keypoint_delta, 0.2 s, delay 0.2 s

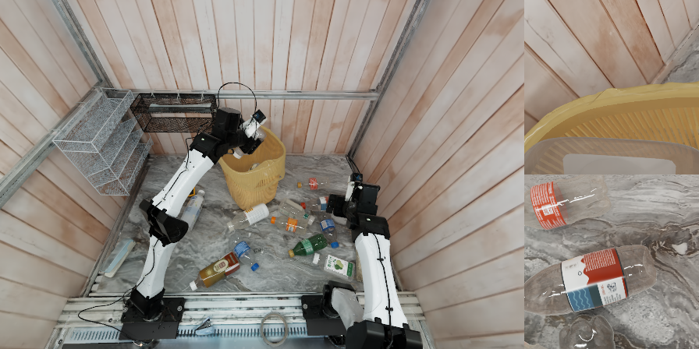R 302 659 421, 14 68 72, 98 0 -19, 95. L -23 529 640, 52 44 74, 63 39 -67, 69. Camera 882, 1 77 64, 100 -1 0

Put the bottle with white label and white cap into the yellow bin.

R500500500500500500500500500 L515572534489504507464557481
